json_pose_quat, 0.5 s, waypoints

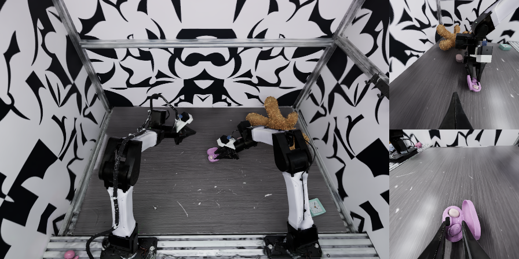R 395 -56 31, -18 87 -46, 98 18 -3, 28. L 455 66 136, 22 -91 -35, -97 -25 2, 0. Camera -115 73 879, 62 -1 -78, -1 -100 1
{"right": {"position": [0.395, -0.056, 0.031], "rotation": [0.407, -0.551, -0.653, -0.322], "gripper": 0.028}, "left": {"position": [0.455, 0.066, 0.136], "rotation": [0.358, 0.652, -0.498, 0.445], "gripper": 0.000}}

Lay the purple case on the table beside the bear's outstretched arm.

{"right": {"position": [0.395, -0.058, 0.056], "rotation": [0.407, -0.552, -0.653, -0.322], "gripper": 0.027}}
